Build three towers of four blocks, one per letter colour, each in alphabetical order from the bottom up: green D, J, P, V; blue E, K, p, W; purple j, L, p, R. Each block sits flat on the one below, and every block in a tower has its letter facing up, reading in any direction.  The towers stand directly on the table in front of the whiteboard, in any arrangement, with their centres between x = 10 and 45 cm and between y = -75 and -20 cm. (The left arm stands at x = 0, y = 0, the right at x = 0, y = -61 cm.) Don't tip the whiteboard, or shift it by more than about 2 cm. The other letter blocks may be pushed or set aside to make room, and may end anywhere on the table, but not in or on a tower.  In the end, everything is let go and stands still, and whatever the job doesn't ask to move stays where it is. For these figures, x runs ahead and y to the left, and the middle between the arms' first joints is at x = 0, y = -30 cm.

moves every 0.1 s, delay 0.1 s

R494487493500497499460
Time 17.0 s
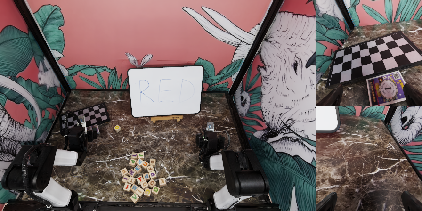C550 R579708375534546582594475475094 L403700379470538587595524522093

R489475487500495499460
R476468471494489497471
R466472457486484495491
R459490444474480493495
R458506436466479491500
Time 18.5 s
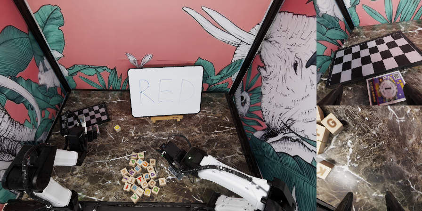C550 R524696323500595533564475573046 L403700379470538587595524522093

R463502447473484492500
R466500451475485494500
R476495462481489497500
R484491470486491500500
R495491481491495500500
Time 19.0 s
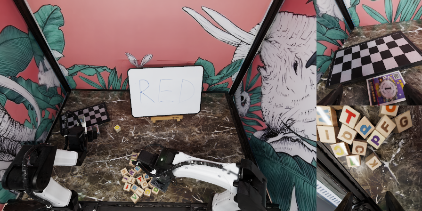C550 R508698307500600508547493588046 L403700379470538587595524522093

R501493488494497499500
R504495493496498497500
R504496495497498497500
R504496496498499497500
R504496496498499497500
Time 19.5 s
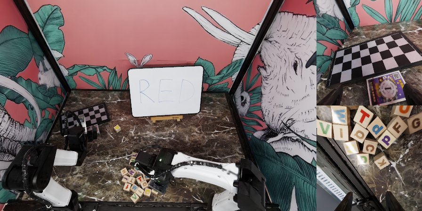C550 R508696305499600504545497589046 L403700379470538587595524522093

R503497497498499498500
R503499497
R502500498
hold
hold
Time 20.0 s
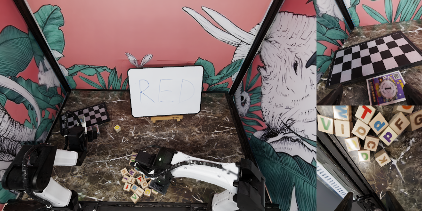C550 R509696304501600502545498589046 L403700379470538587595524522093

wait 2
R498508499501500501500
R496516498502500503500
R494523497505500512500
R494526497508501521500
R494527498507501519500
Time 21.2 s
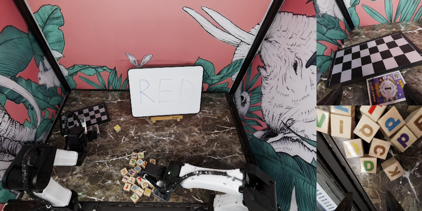C550 R508708301487599507542499591046 L403700379470538587595524522093

R497504502501503502500
R499504502501503502500
R500504501
R501503500
hold
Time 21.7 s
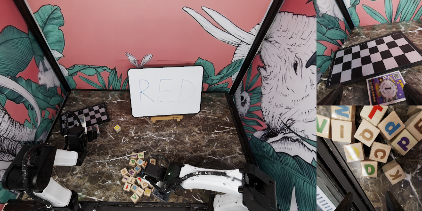C550 R507709301485599508544500590046 L403700379470538587595524522093

hold
hold
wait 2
R505511497498500494500
R510524495495501487500
R513529494495501485500
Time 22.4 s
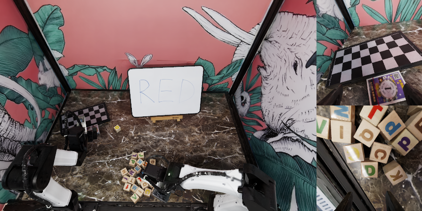C550 R508711301488599507544499590046 L403700379470538587595524522093

R513527495495501486500
R510518497497501490500
R508515500497501492500
R501511504498502493500
R493507507498502495500
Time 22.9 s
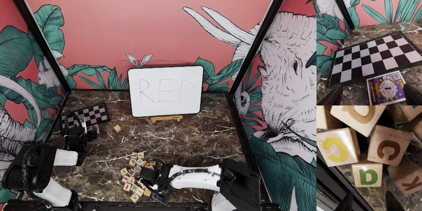C550 R511720299502600502545497589046 L403701379470538587595524522093

R486503509
R481499511
R481498512500501501500
R483498511
R484495509501500502500
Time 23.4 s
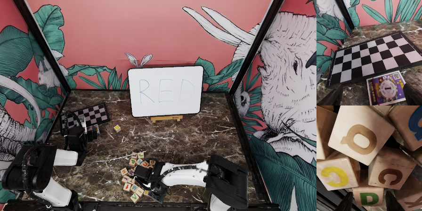C550 R506721302503600501546497589046 L403701379470538587595524522093

R484491508501499503500
R489492506
R492494505
R496497503
R497497503
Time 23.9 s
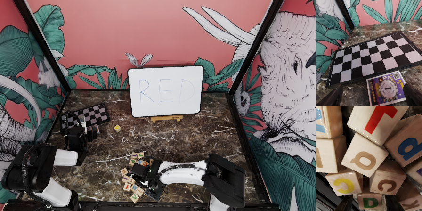C550 R503720303501600502546498589046 L403701379470538587595524522093

R497497503
R497497503
R498498502
hold
R503501500
R503501500
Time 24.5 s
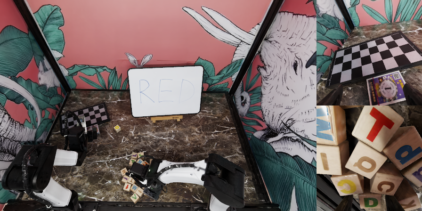C550 R502719304500600503545498589046 L403701379470538587595524522093

hold
hold
hold
hold
R499500500500500500460
R499500500500500500460
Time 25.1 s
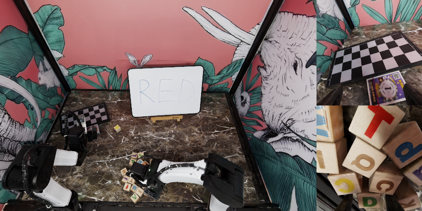C550 R502719304501600502545497589029 L403701379470538587595524522093

R499500500500500500472
R500501500500500500472
R500500500500500500472
R499483500501500502490
R498465501501500504490
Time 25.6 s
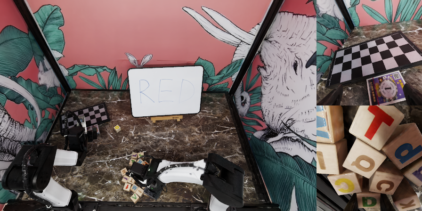C550 R502719304501600502545497589029 L403701379470538587595524522093

R500451503502499505490
R503443505502499505490
R517461517501496503490
R531481528501493499490
R548500542500489496490
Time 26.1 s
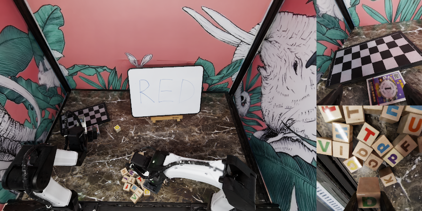C550 R503703310495600505545498589029 L403701379470538587595524522093

R555508549500484496490
R560515552498480495490
R558519552497477495490
R555518553497475497490
R554519554498474498490
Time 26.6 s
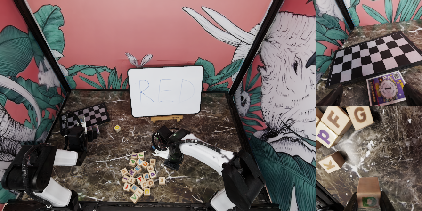C550 R527708333501600501536499593029 L403701379470538587595524522093

R548513554500474500490
R542506557502475502490
R529507547504478502490
R521512536503481502490
R510518517502486501490
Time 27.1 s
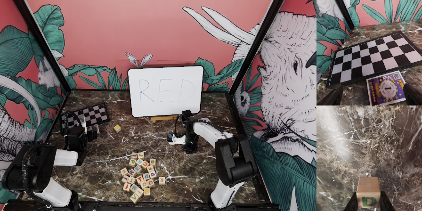C550 R545713353501600500517500598029 L403701379470538587595524522093

R503520509502490501490
R499516505502494501490
R500515500501497501490
R500512497
R500509496
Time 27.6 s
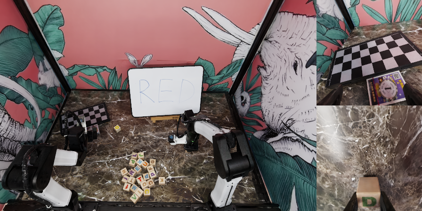C550 R545718356500600503509497600029 L403701379470538587595524522093

R500506496
R501506495
R501505494
R501506494
R501505494
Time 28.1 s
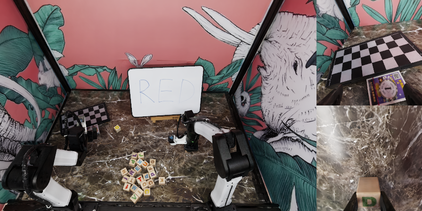C550 R545719356500600503509497600029 L403701379470538587595524522093

R500503496
R500503497
R500503497
R500503496
R500502497
R500502497
R500502497
R500502497
R500502497
R500502497
R500502497499500500522
R500502497499500500522
R500502497499500500519
R499498502
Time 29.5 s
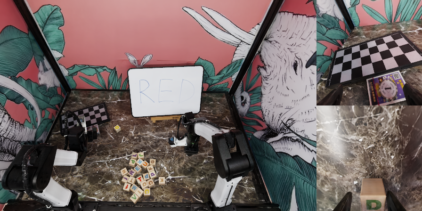C550 R546721354500600500508500600049 L403701379470538587595524522093

R498496504
R498496504
R498479505504500501500
R498462506506500501500
R492453505506498501500
R487450503505497501500
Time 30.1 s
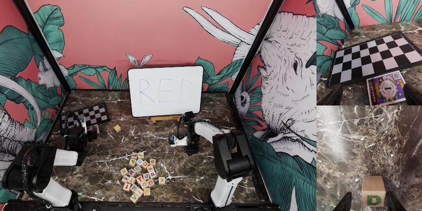C550 R545713356498600505508495600049 L403701379470538587595524522093

R471472495499492499500
R456495488494488498500
R440505484495484498500
R433507486497484498500
R428502489501484501500
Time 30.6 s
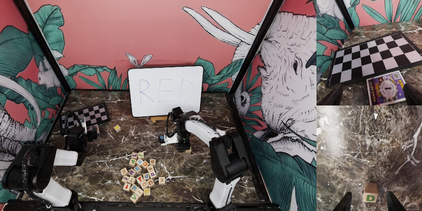C550 R527711352499600501488499599049 L403701379470538587595524522093

R426497494504484503500
R427498494505484503500
R426500495505484503500
R431499496504486503500
R438498498504487503500
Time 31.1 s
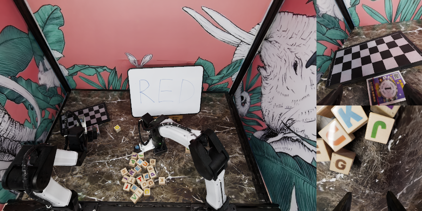C550 R496711348495600505462494592049 L403701379470538587595524522093

R455494499503491502500
R468492498502493501500
R484494498501497500500
R493496498
R499499498
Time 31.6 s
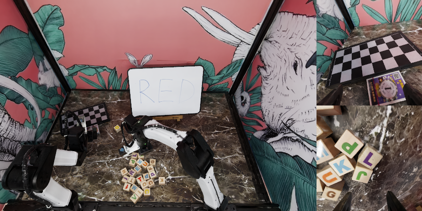C550 R483710348491599507454490588049 L403701379470538587595524522093

hold
R498499499
R498499499
R497499500
R498500500
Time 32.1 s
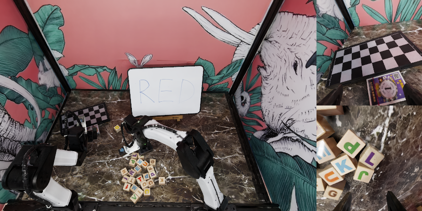C550 R483709348491599506454490588049 L403701379470538587595524522093

hold
hold
hold
hold
R502510497498500497500
R504520494496500495500
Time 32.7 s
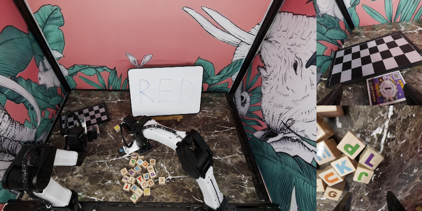C550 R482710348492599507454490588049 L403701379470538587595524522093

R505524493495500494500
R505523494496500495500
R505518496497501496500
R505515496497502496500
R503511497498506497500
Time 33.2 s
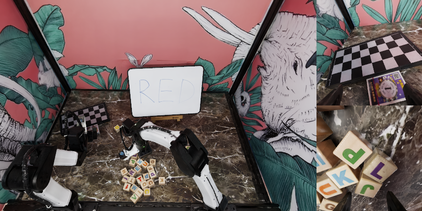C550 R483717346498600502453497588049 L403701379470538587595524522093

R501507498499510499500
R499502499500513500500
R497499500500514501500
R497499500500515501500
R496499501500516501500
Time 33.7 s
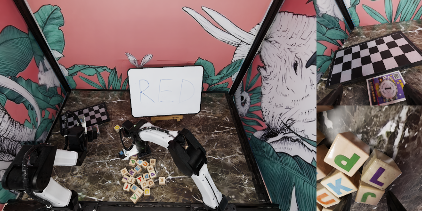C550 R484719346499600501464499593049 L403701379470538587595524522093

R497500500500515501500
R497501499500514500500
R498501499500510500500
R499501499500507500500
R499500499500504500500
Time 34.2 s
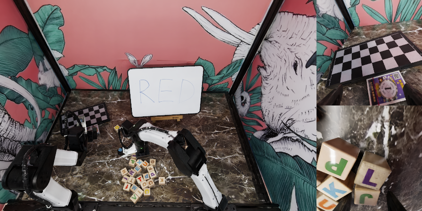C550 R483719346500600502478498598049 L403701379470538587595524522093

hold
hold
hold
hold
hold
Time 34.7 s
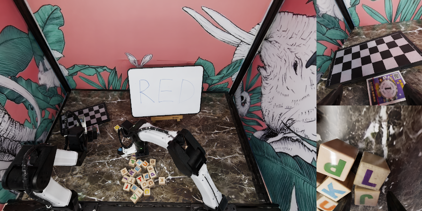C550 R483719346500600502480498598049 L403701379470538587595524522093

R500500500500500500460
R500500500500500500460
R500500500500500500470
R500501501500500500471
R500501501500500500471
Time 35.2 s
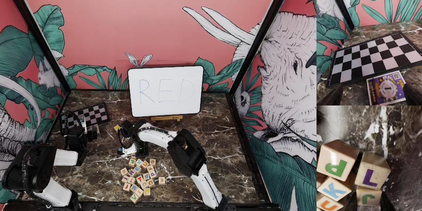C550 R483719346500600502480498598030 L403701379470538587595524522093

R500500501500500500471
R499480501501500502490
R499460502502500504490
R502445502503500504490
R506434501503501504490
R524442502503503504490
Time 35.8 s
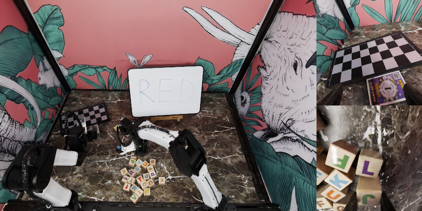C550 R481710347498600503480497598030 L403701379470538587595524522093

R540456503503504504490
R565475504501507501490
R580488507500509500490
R583495510501509500490
R580496512503508502490
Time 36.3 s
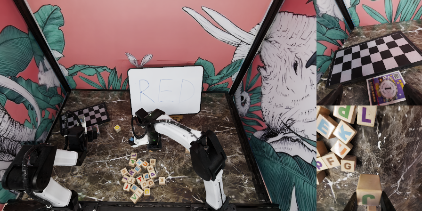C550 R509701349499600503495497600030 L403701379470538587595524522093

R577495513504507502490
R577496513504506502490
R571497511503504501490
R564499509502503501490
R547504505500500500490
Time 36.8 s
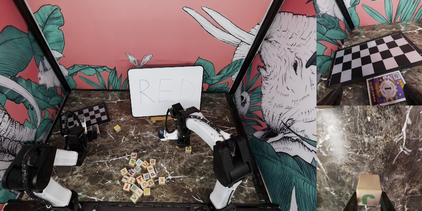C550 R537702354500600503510497599030 L403701379470538587595524522093

R534508501498498500490
R518506498499497500490
R509504497499496500490
R503503496500496500490
R503502496
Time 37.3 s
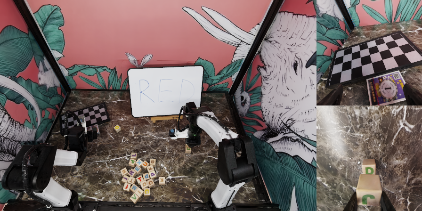C550 R545703356500600502510498600030 L403701379470538587595524522093

R503502496
R503502496
R503501497
R502498499
R501497500
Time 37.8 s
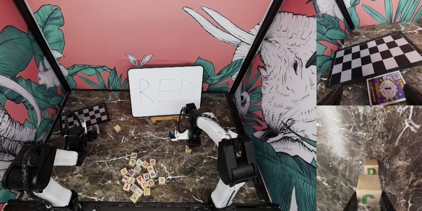C550 R546704355500600501508499600030 L403701379470538587595524522093

R500496501
R500497500
hold
hold
hold
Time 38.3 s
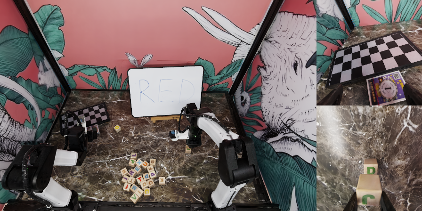C550 R546703355500600502508498600030 L403701379470538587595524522093

hold
R501507502
R503515503
R503519503499500500490
R502521504
R500519504
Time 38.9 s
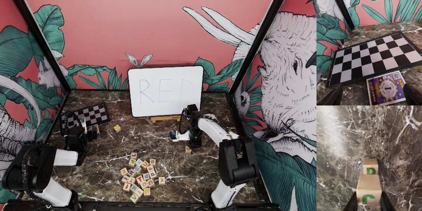C550 R547706355500600503508497600030 L403701379470538587595524522093

R499519503
R499514502
R499511501
R499508501
R499508500
